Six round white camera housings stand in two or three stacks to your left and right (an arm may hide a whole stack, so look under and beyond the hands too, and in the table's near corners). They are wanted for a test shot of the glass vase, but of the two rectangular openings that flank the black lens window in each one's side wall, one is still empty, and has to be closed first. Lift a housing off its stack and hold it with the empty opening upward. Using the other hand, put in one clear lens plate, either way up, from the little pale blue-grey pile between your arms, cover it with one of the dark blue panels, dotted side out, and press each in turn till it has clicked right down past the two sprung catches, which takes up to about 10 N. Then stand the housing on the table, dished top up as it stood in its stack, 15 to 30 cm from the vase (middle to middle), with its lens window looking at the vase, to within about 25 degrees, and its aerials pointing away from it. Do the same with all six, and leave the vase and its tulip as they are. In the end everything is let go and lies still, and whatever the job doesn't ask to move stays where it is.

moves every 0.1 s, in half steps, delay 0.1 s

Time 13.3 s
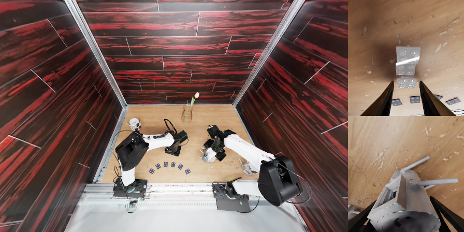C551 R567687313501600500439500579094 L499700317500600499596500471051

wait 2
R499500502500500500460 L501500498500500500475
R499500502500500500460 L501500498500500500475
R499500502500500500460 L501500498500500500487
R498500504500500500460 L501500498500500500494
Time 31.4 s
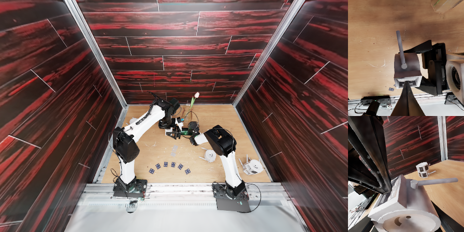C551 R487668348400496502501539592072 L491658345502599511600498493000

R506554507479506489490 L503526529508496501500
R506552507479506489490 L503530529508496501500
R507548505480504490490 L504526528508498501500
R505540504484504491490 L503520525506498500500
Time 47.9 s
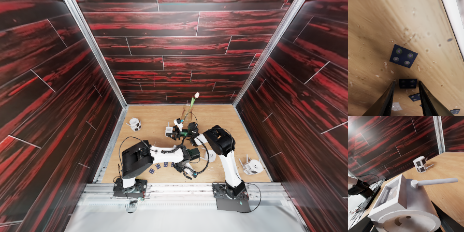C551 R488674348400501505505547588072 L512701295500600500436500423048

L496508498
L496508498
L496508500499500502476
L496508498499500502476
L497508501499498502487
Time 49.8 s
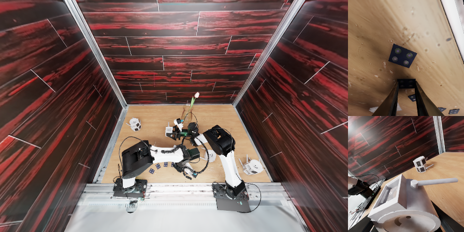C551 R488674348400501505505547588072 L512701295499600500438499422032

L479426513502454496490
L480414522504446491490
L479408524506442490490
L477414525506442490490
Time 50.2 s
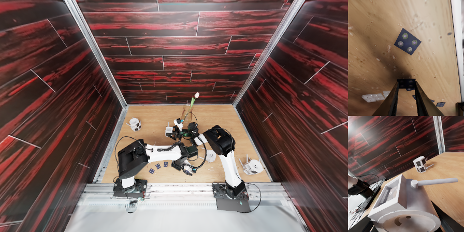C551 R488674348400501505505547588072 L507695297499600500457499410032

L473418524506442492490
L473420530506440490490
L472420532506440490490
L476422533506440490490
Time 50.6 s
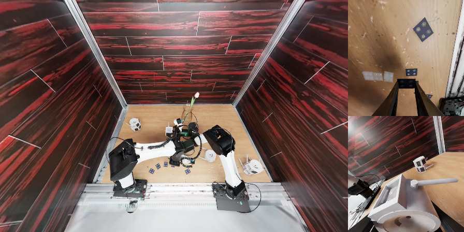C551 R488674348400501505505547588072 L502687302500600501484501401032

L477422534506440490490
L479422537506442490490
L476422538506442490490
L478422538509442489490
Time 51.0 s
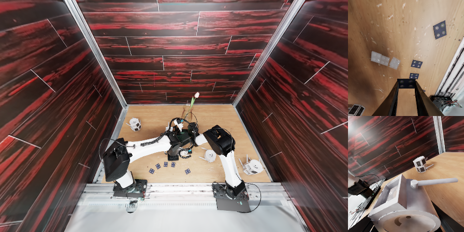C551 R488674348400501505505547588072 L498681308502600502512502401032

L478422538509442489490
L480422539508442490490
L478422543508440490490
L480424544508440490490
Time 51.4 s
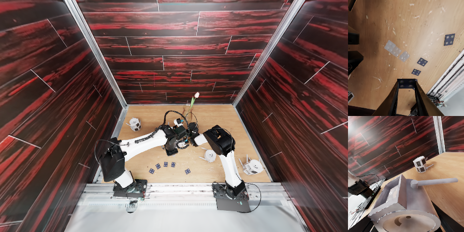C551 R488674348400501505505547588072 L495674314503600504540503408032

L478428543508442490490
L483430543507442492490
L484434545507442492490
L486438546507442494490
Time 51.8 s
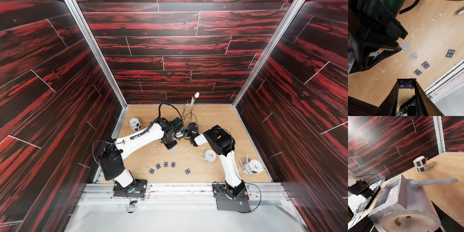C551 R488674348400501505505547588072 L493667322506600508564503423032

L485446548506442496490
L487450549504440495490
L488452549506440496490
L490452550506440496490
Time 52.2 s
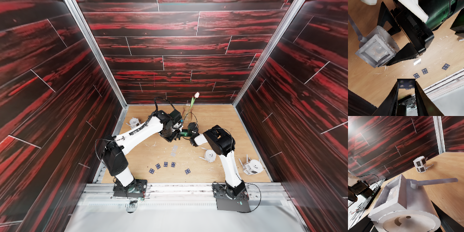C551 R488674348400501505505547588072 L492662331505599510583501444032

L492454551506440496490
L493460553506440496490
L493468553506442496490
L492474536505456498490
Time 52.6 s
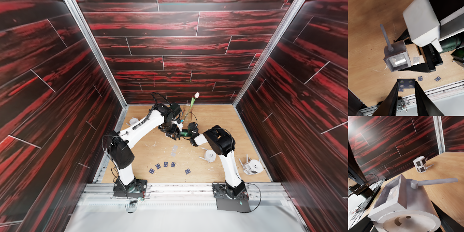C551 R488674348400501505505547588072 L492659340504599512595500469032

L493484527505460498490
L494490521505462498490
L496492524505464498490
L497488523507472499490
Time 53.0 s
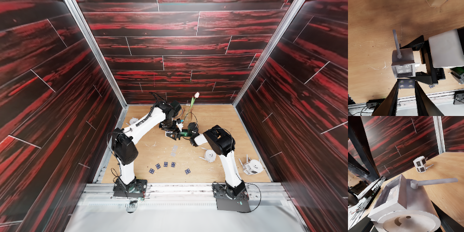C551 R488674348400501505505547588072 L492661344502599511599500486032

L499488519510480497490
L498488516510488497490
L498490514510492497490
L495496513507494499490
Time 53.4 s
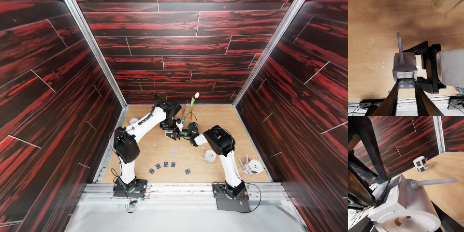C551 R488674348400501505505547588072 L492662346502599512600499492032

L495500511506496500490
L496500509506496500490
L497496507506496500490
L498494506506496500490
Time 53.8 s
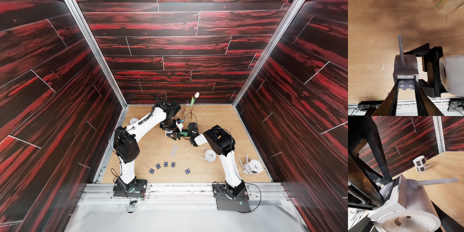C551 R488675348400501505505548588072 L492664347502599512600499493032

R501494498 L498490506506498500490
R500494500 L498490506506498500490
R500494500 L496488505506498500490
R500494500 L496488505506496500490
R500494500 L497488503506498500490
R500494500 L497490503
R501494498 L497490503
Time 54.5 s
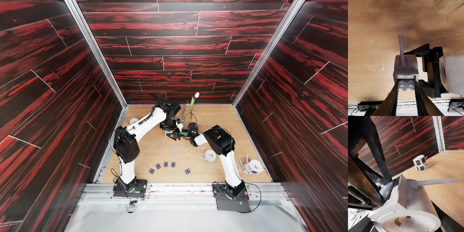C551 R488675348400502505505548587072 L492664347502599513600499494032

R500492500 L497488503
R500492500 L497488503
R501494498 L497490503
R501496498 L498492499
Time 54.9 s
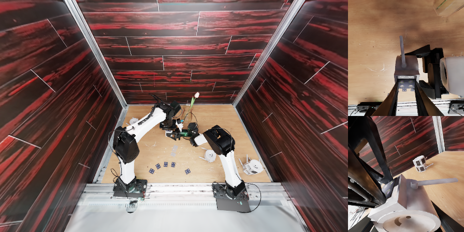C551 R488675349400501506505547588072 L491663347501599515600500494032

L501494498
L502496496
L503498497
L503498497
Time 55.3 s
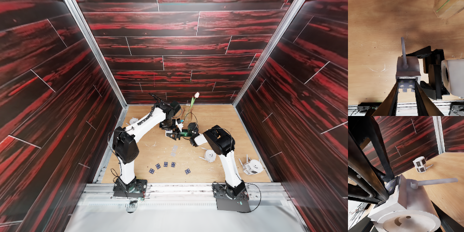C551 R488674348400500505505547588072 L491663348501599516600500495032

L503498497
L503498497
L503498497
L503498499
L503498497
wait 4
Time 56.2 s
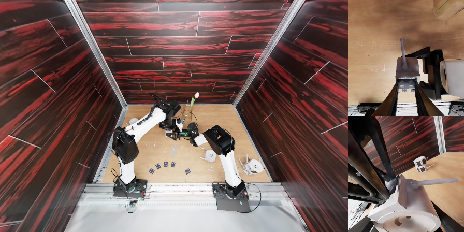C551 R488674348400500505504546589072 L491663348501599516600500495032

hold
hold
hold
hold
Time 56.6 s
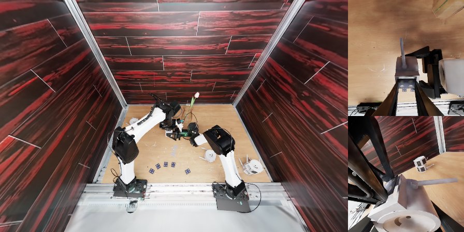C551 R488675348400501505504547588072 L491663347502599516600499494032

hold
hold
hold
L500500500500500500514
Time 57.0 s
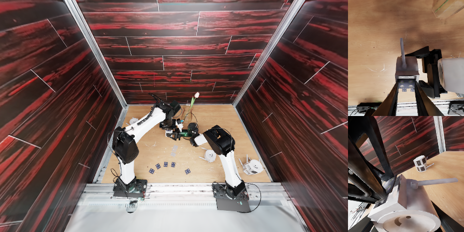C551 R488675348400501505504547588072 L491663347502599516600499494032

L499500502500500500507
hold
hold
hold
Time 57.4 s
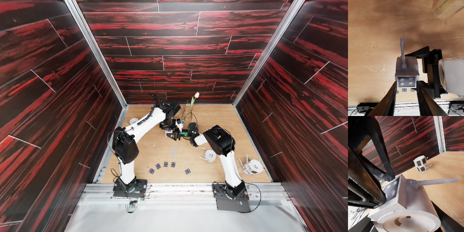C551 R488675348400501505504547588072 L491663347502599516600499494039

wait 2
L501500498
L502500496
L502500496500500500461
L502500496500498500461
L501500498500498500485
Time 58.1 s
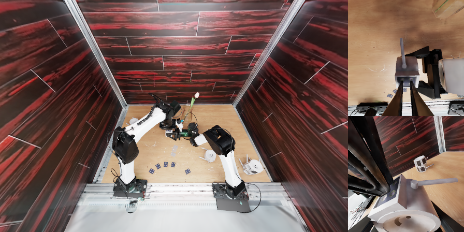C551 R488675348400501505504547588072 L491663347502599516600499494000

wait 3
L500504500
L500510500
L500514500
L499518502
L500524504
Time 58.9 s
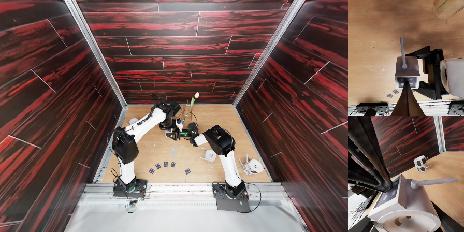C551 R488675348400501505504547588072 L491664347501599515600499495000

L501528507
R499496502 L501530507
R499492502 L501528507
R499490502 L501532507
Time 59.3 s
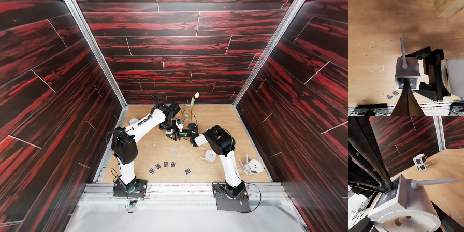C551 R488676348400502505505549587072 L491665347502599516600499495000

R499488502506500502490 L501536507
R499488502506500502490 L501542507
R499486502507498503490 L501546507
R497484501507498505490 L502542505
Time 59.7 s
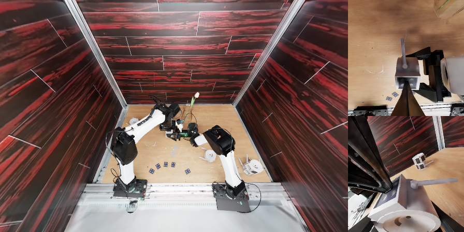C551 R488677348400504505506550586072 L491666347503598517600498495000

R497482501508498506490 L502540505494500504500
R497482501508498506490 L501540503494500504500
R497482501508498506490 L499540502491500505500
R497482501507498505490 L499540502491500505500
